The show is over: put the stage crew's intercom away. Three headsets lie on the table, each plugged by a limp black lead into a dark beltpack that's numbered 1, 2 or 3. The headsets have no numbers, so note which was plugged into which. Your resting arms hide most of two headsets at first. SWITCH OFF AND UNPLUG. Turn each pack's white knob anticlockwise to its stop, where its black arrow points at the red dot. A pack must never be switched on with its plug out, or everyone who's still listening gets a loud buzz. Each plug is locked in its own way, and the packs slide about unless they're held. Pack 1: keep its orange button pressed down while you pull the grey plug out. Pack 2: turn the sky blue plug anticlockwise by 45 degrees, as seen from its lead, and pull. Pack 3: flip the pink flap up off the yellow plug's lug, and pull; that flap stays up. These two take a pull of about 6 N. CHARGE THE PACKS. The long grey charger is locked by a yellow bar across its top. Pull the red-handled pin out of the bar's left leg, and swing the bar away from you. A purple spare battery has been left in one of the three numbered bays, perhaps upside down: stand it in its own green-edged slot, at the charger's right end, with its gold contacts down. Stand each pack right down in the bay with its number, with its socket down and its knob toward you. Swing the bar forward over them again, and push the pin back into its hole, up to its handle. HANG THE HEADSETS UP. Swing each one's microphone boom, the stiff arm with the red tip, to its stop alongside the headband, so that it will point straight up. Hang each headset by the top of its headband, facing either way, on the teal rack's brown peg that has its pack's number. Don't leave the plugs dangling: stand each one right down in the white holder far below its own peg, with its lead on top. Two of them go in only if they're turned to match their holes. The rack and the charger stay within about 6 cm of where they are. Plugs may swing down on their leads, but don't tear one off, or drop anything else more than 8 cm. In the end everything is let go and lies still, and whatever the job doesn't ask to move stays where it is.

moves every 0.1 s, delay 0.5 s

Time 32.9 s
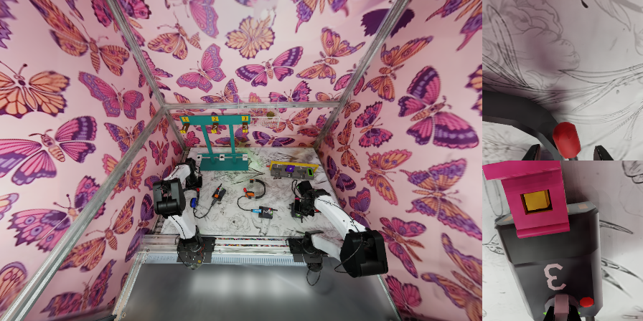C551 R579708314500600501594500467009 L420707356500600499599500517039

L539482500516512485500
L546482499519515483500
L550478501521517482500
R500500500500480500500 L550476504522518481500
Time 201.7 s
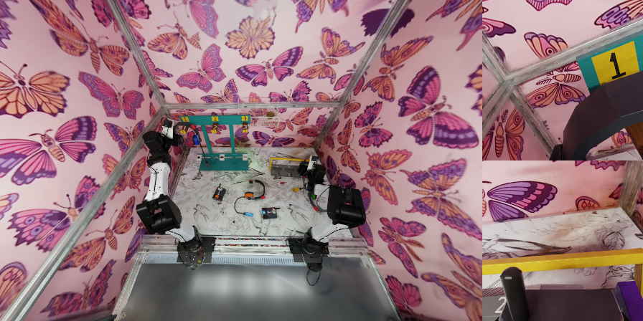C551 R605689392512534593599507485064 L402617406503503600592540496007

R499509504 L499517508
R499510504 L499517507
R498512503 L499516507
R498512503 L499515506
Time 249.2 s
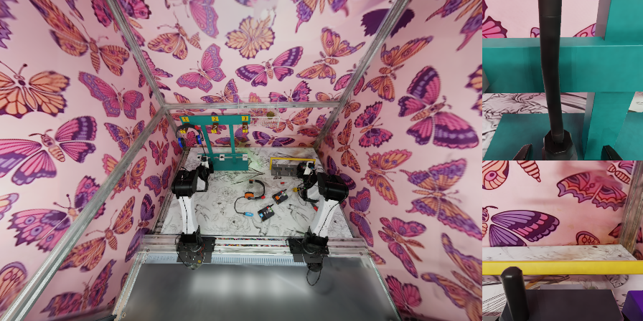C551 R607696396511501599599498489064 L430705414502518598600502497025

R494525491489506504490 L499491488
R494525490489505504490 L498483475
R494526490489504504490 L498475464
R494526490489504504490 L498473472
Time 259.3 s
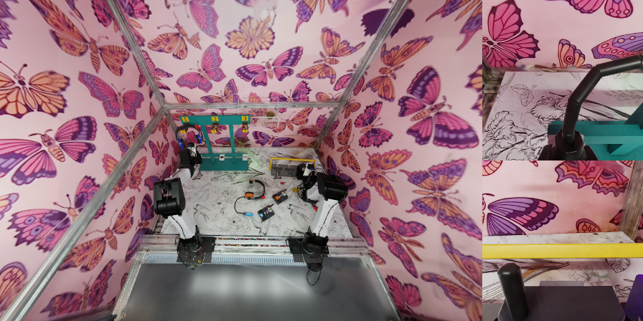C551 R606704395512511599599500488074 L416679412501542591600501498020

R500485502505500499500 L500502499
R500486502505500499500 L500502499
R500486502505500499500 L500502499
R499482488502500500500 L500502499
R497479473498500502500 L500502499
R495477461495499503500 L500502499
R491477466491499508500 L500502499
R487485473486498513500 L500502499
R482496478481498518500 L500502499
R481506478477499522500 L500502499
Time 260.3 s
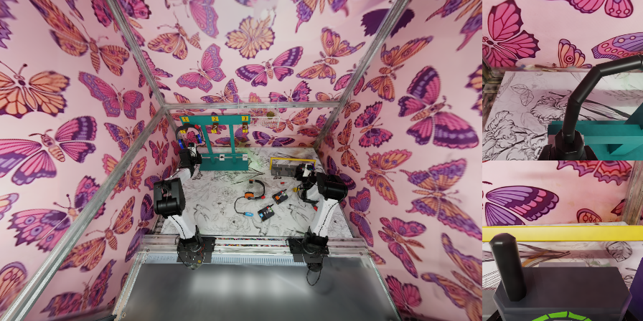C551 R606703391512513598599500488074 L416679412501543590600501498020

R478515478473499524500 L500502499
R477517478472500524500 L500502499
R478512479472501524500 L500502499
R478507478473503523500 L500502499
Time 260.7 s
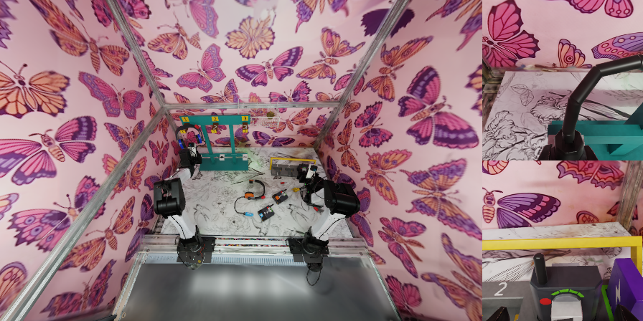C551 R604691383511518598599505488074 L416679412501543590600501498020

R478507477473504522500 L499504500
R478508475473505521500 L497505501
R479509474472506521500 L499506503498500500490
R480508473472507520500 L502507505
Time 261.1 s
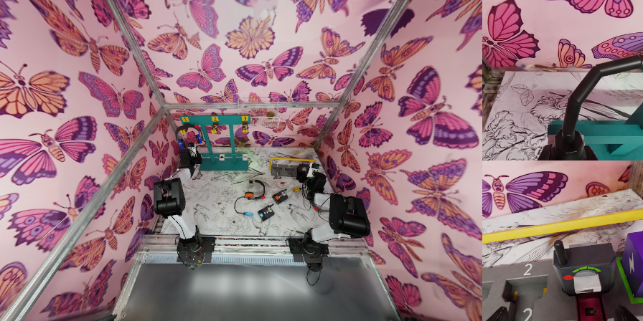C551 R598691378505539592597522486074 L416679412501543590600501498020

R479506473473508519500 L500507505499500500490
R478505472473508518500 L498506504501500500490
R478506471473508517500 L499506501506500500490
R479506471473509516500 L499506500510500500490
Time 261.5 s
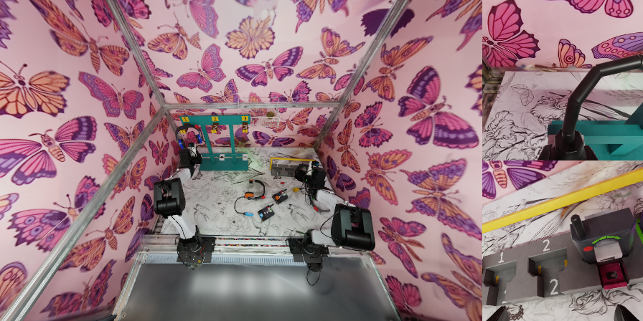C551 R592690374498559581591535476074 L416679412501543590600501498020

R479510471472510515500 L499507497513500499490
R479514470471510515500 L499507495515500499490
R479516470470511514500 L499507494512500499490
R479515470470511513500 L501509493508500498490
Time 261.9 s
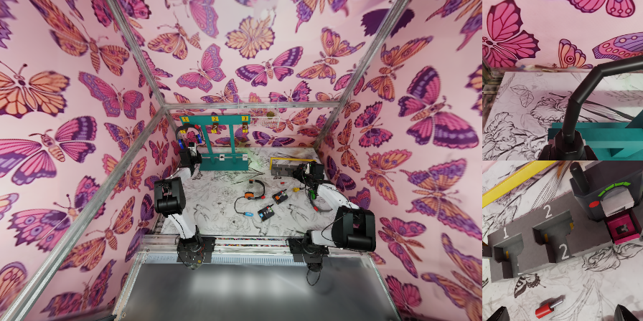C551 R587690369492575566583542462074 L416680413501542591600502498020

R479514470471511511500 L501511493503501497490
R479513469471511510500 L501514493500501497490
R480513469470512508500 L501515494498501497490
R480513469470513507500 L501516494498501497490
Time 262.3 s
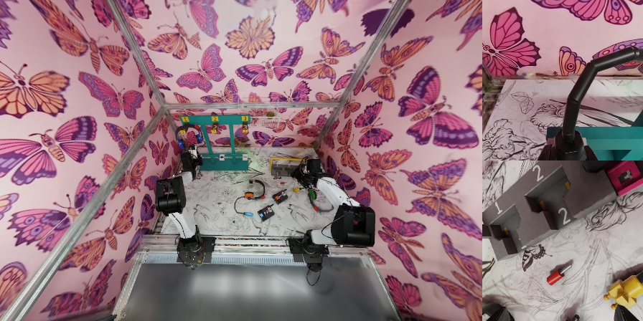C551 R581692364485587548573542446074 L416682412500530595600504499020

R481512470471512505500 L501513495498501497490
R483510471474512503500 L501510497499501497490
R486507474477510502500 L501508498499501497490
R491504479483508501500 L501508498500501497490
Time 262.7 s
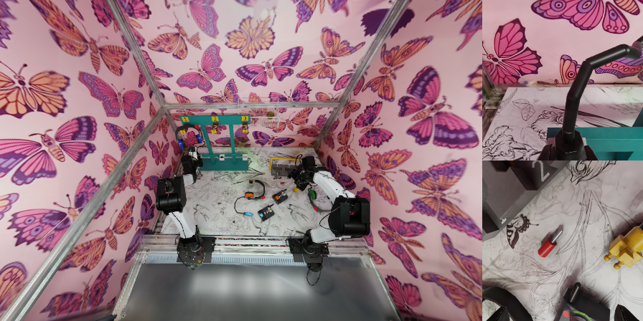C551 R575696358480594526565533431074 L416682412500526597600504499020

R493503482485507501500 L501507498500501497490
R494502483486506500500 L502506498
R492503484485506500500 L502505498
R492503483485506500500 L501505498
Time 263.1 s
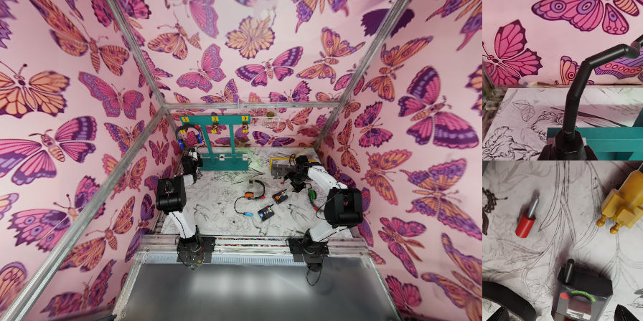C551 R570699354477597507557519420074 L416682412500525597600504499020

R492503482485506499500 L501504499501501498490
R493502482486506499500 L501503499
R495501485489504499500 L501503499
R497500487491504500500 L501503499
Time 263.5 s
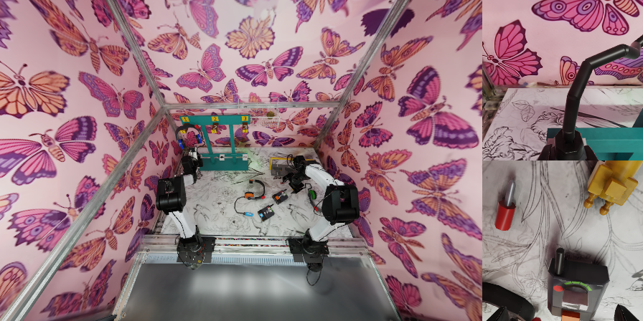C551 R568700352477597499554512416074 L416682412500525597600504499020

R499499488492503500500 L501503499
R499499489493503500500 L501503499
R499499490493502500500 L501503499
R499499490494502500500 L502503499
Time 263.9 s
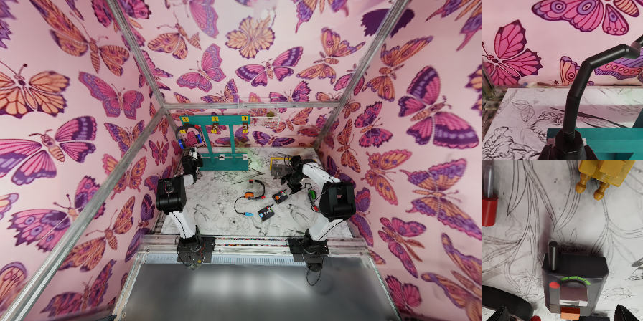C551 R566702350477597492551505414074 L416682412500525597600504499020

R499500491495502500500 L502503499
R499500493496501500500 L502503499
R499500495 L502503499
R500500498 L502503499
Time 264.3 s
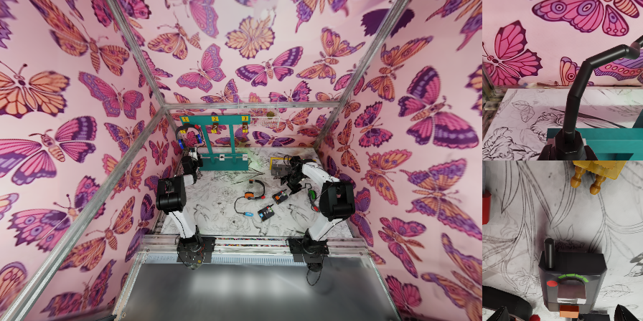C551 R566702349476597491550504414074 L416682412500524597600503499020

L501503499
L501503499
L501503499
R500500501501500500512 L501503499499500500514
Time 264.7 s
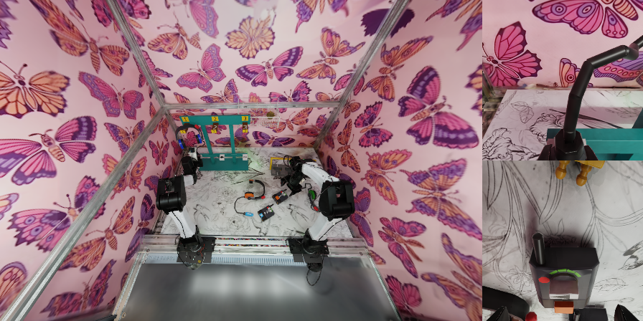C551 R566701347476596486549500413074 L416682412501523597600502499020

R500500501501500500512 L500503499499500500514
R500500501501500500507 L499502499499500500511
L497494502
L498494502
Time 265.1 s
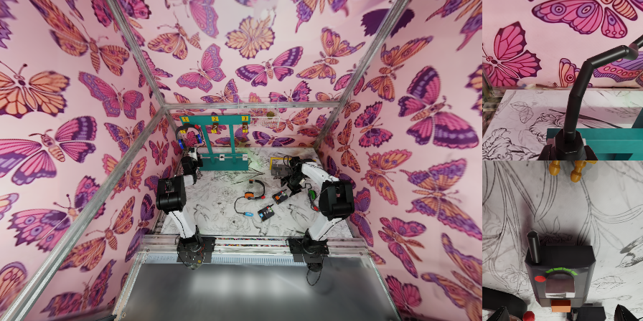C551 R566701347476596486549499413074 L416682412501523597600502499020

L498494502
L498494502
L497494502
L498495502
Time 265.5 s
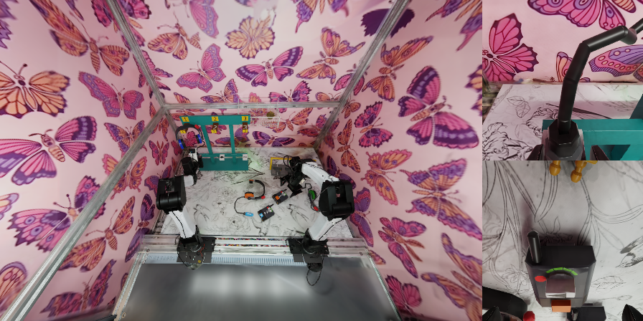C551 R566701347476596486549500413085 L417684411502525597600501497032

L498495502
L498490487
L498485473
L500481459
L498480468
L498476469501499501500
L499473468499499501500
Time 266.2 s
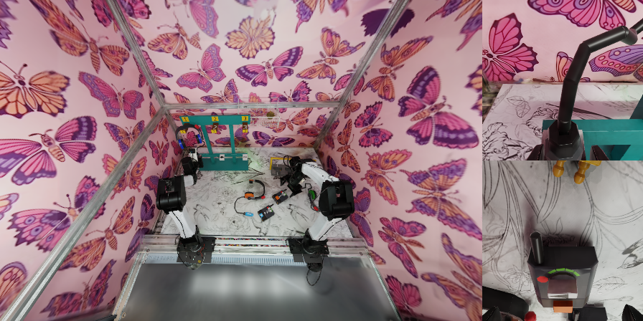C551 R566701347476596487549500413085 L417684411502525597600501497032

L500472459496498500500
L499472456493497500500
L498479454489496499500
L498490458487496499500
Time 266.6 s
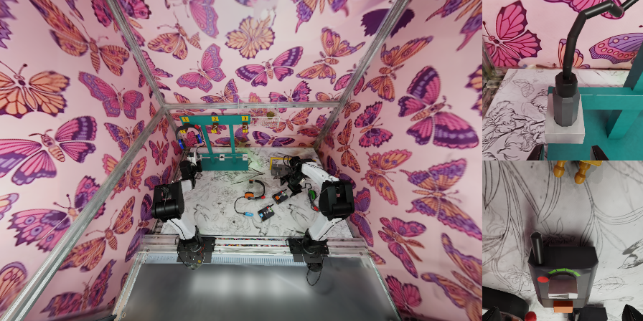C551 R566701347476596487549500413085 L416684400501530595600500499032

L497496457484495499500
L497496455482495499500
L496490460485495500500
L495482460486495501500
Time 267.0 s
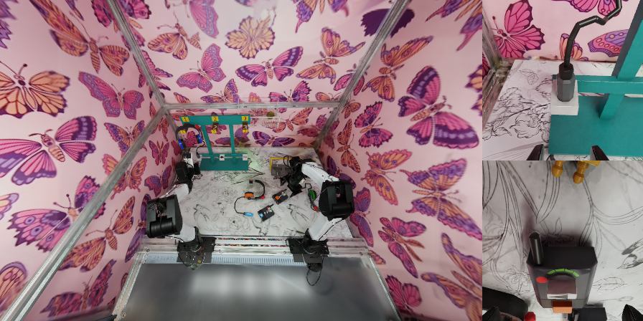C551 R566702347476596487549500413085 L417675388500538593600499501032

L495482458486495500500
L496485460487495500500
L496485457486495500500
L497486455485495500500
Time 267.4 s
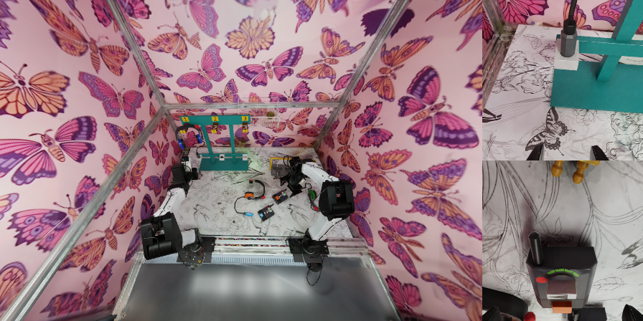C551 R566702347476596486549500413085 L417676374497556583600496506032

L496486459486495501500
R496514499 L497485457486495501500
R492526498 L498487457486496500500
R490533497499500500500 L497486459487496500500
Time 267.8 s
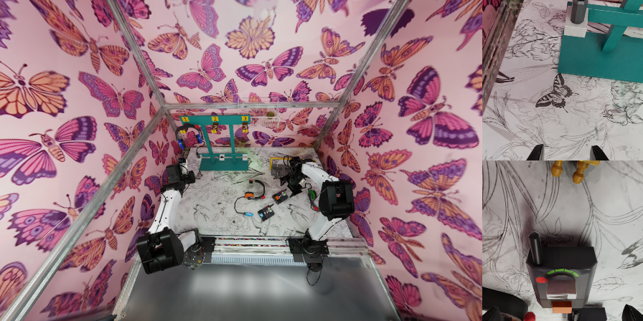C551 R566702347476596487549500413085 L416673362495569572599496510032

R493524503 L497488471492497501500
R495520506 L498489476494497502500
R497518505 L498489479496498502500
R497519501 L496486482497497502500
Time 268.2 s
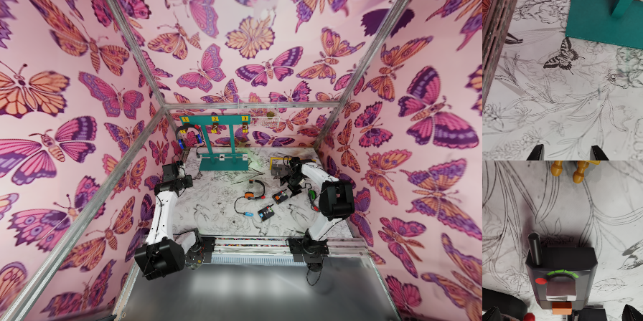C551 R565704345476596486549499413085 L415671350493581558599497516032

R497518500 L496485485499497502500
R497517501 L496486488500498503500
R497515501 L496488490500498503500
R498515500 L495487491501498503500
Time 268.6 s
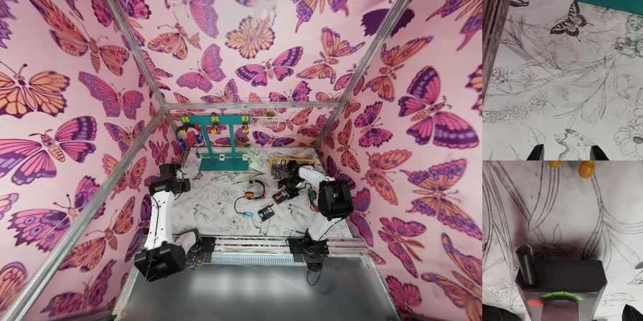C551 R563709346476596488549501413085 L415671341493588546598498519032

R498515499497501500500 L495486493502498503500
R498515498497501500500 L495487493502498503500
R498513499497501500500 L496488496503499503500
R499511499497501500500 L495488499504499503500
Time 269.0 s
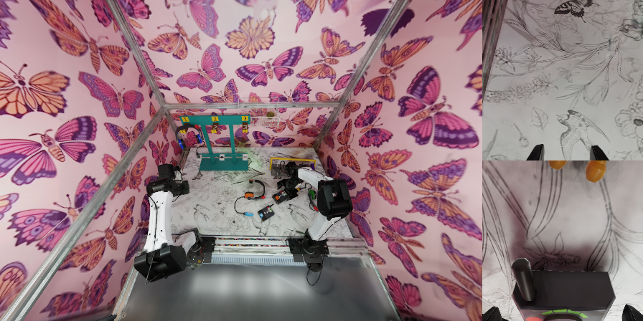C551 R562712346476596488549502413085 L415670336493591540598499521032

R499510500497501500500 L495488502505499503500
R499510499497500500500 L495488503506500504500
R499509499497500500500 L495488504506500504500
R499507499 L495489504506500504500
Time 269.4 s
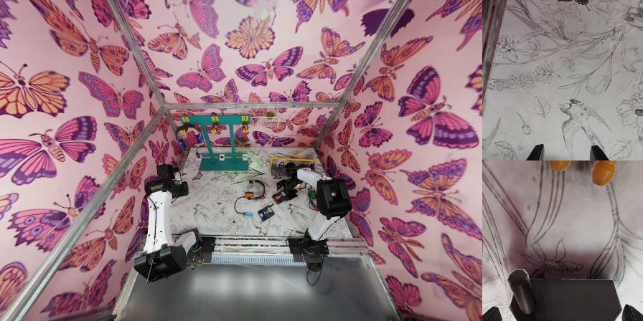C551 R562713345476596488549502413085 L415669333493593536598499522032

R499503499 L496489505506500503500
L496492505505500502500
L497495505503500502500
L498498504
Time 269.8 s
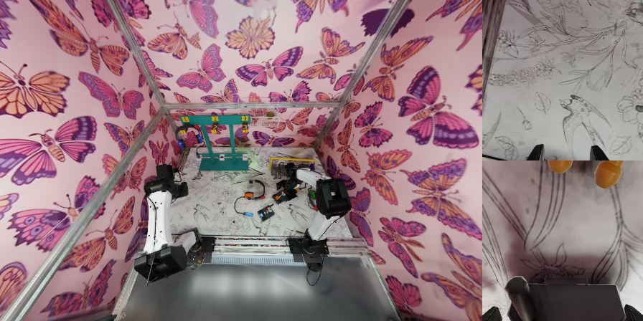C551 R562715345476596487549500413085 L415669332493593536597499522032

L500499503
hold
hold
hold
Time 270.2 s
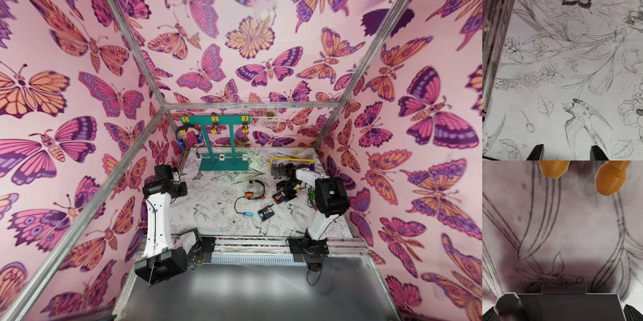C551 R562716345476596486549500413085 L414666332490591540597500523032

hold
hold
hold
R502500500499500500464
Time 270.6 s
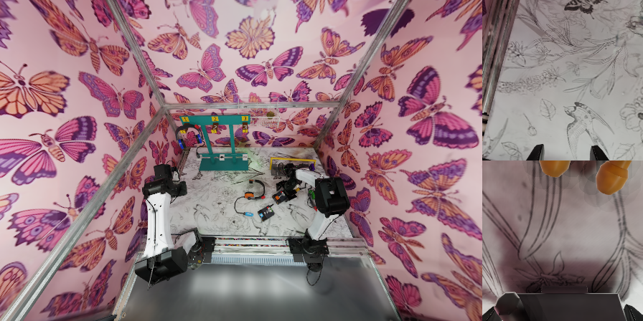C551 R561716345476596486549500413085 L413666333489591540597501523032

R502501500499500500464
R502500500500500500480
R501500501500500500487
R501500500500500500487
R501500500500500500487
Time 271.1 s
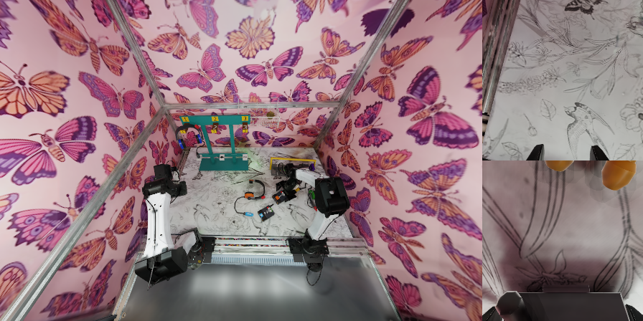C551 R561716345476596486549500413070 L413666333489591541597501523032

R501477501501499499490
R502454502502498499490
R501448508508493498490
R501448515515488497490
R501460515519484496490
R500470517520482494490
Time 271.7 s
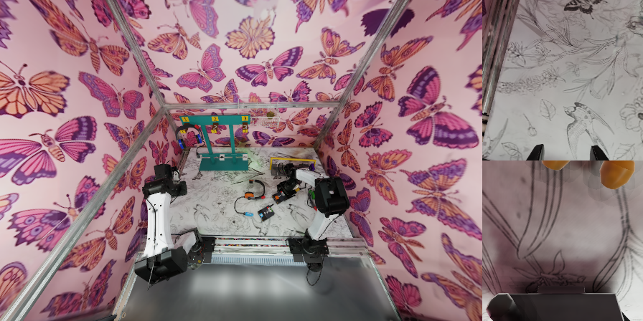C551 R561716345476596485549499413064 L414666333489591540597501523032

R500476521522481494490
R499476527525481494490
R499475531527482494490
R499475531528482493490
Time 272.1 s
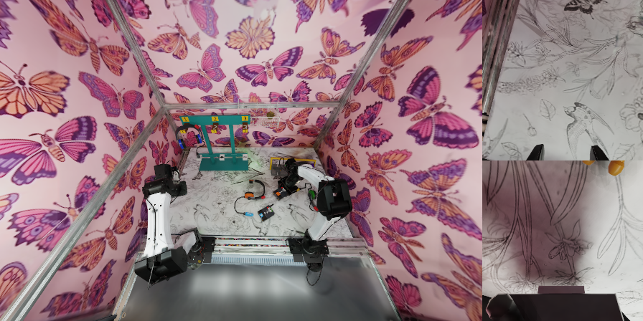C551 R562704349479597492555505417064 L414666333489591540597501523032

R499475531528482492490
R499475532528482491490
R499473534529483491490
R499471536530484491490
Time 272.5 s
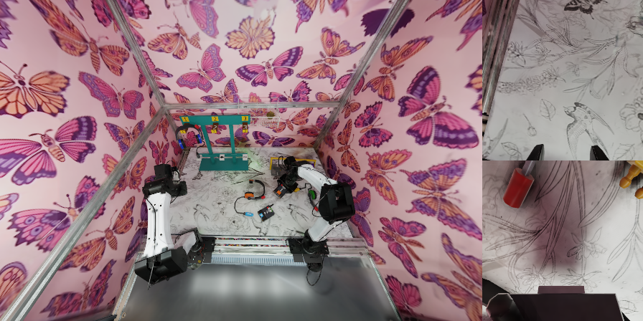C551 R562701353485599504569513429064 L414666333489591540597501523032

R499469537531484490490
R498467539532485490490
R497466541533486489490
R497463542534487489490
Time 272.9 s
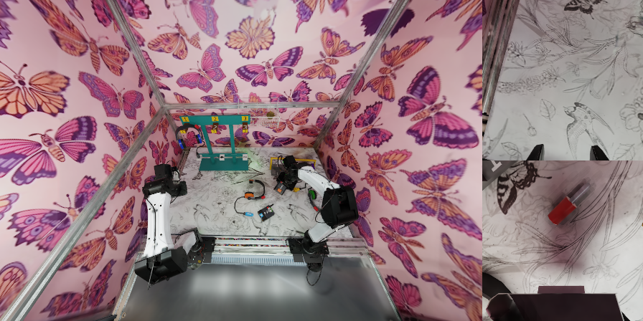C551 R561699358491598520581519445064 L414666333489591540597501523032

R497461543534488489490
R497457544535489488490
R497454546536490488490
R497452546537491488490
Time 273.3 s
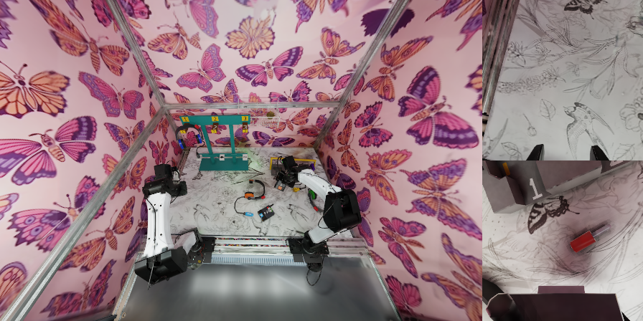C551 R562697364497593537590519462064 L414666333489591540597501523032

R497449547537492487490
R497447547538494487490
R496445548539496487490
R496448547538497487490
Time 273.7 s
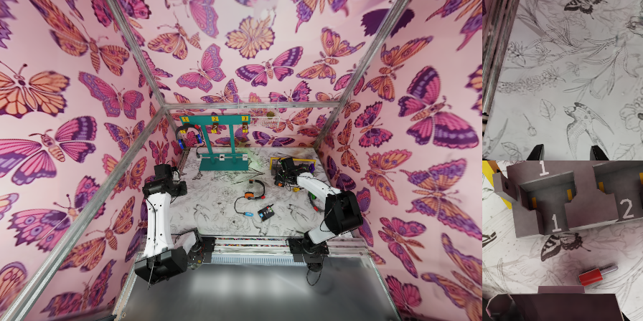C551 R561696372502584554597513477064 L414666333489591540597501523032

R499462544533499489490
R500472539527501492490
R501478532523502496490
R501473526520502498490
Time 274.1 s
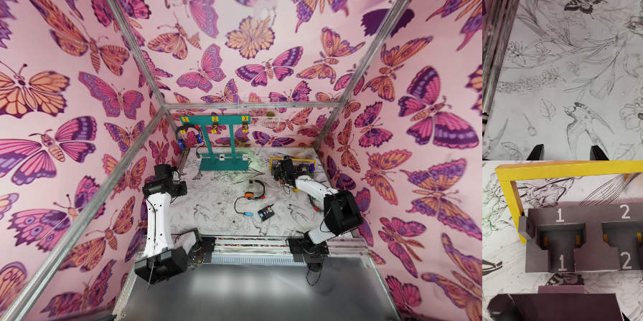C551 R561691380506569572599502489064 L414666333489591540597501523032

R501471522519502501490
R501471520517502502490
R500474518516502503490
R500478516514502502490
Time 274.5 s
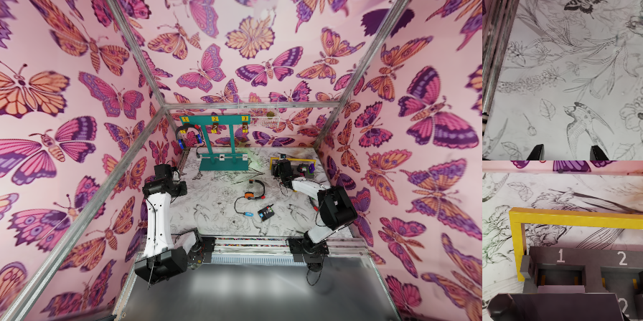C551 R561693388511557581599492492064 L414666333489591540597501523032

R500479515513502502490
R501479515513502503490
R501481514512502503490
R502481512511502502490
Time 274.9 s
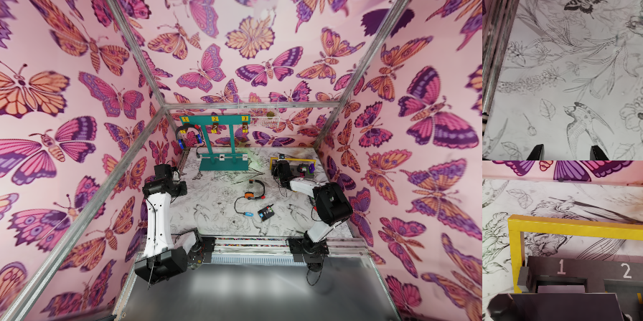C551 R561694391511553584599491493064 L414666333489591540597501523032

R502481511510502502490
R503481509509502502490
R503481509509502502490
R503481509509502502490
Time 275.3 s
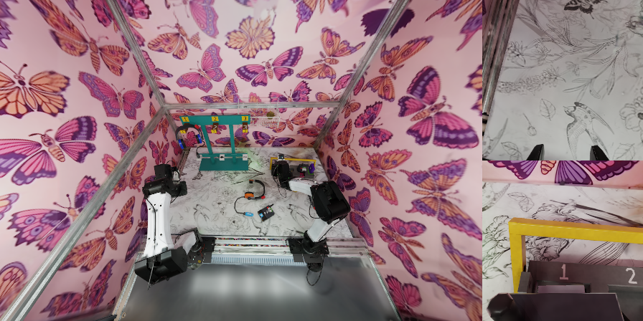C551 R561695393511551586599491492064 L414666333489591540597501523032

R503481509509502502490
R502481508509502501490
R501482507508501501490
R500484506507501501490
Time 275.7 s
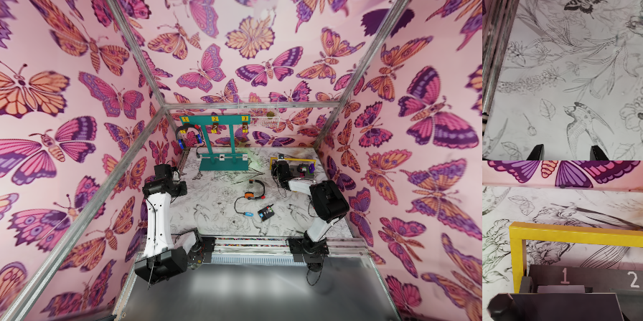C551 R560695393511550586599492492064 L414666333489591540597501523032

R499488504505501501490
R499491503503500501490
R499494501
R499496500
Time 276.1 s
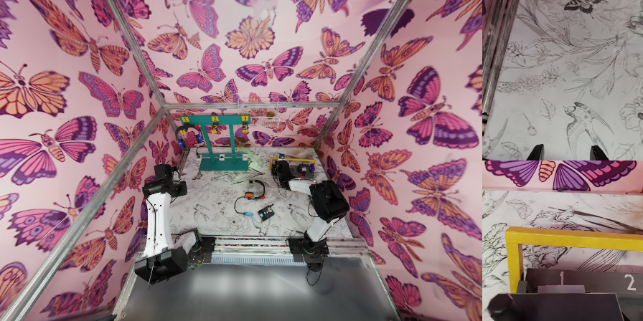C551 R561693394512547588599492491064 L414666333489591540597501523032

R499497500
R499497500
R499497500
R499497500
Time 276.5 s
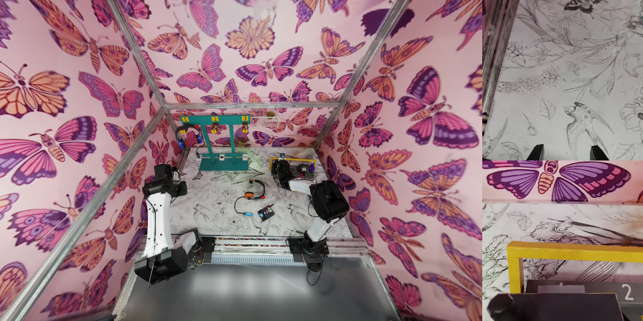C551 R561691395512544589599493490064 L414666333489591540597501523032

R499497500
R499497500
R499497500
R499497500
R499497500
R500497500
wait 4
R502504506500501500490
R504506510
